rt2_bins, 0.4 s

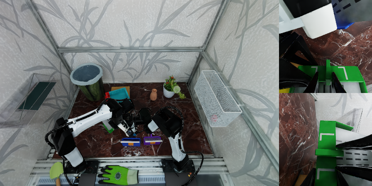R 260 69 120, -3 100 -6, 5 6 100, 32. L 223 78 148, 9 7 -99, -75 66 -2, 21. Camera -116 -58 893, 64 -1 -77, -1 -100 0

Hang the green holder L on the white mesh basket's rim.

0 128 128 128 130 127 127 204 127 128 132 128 129 128 192
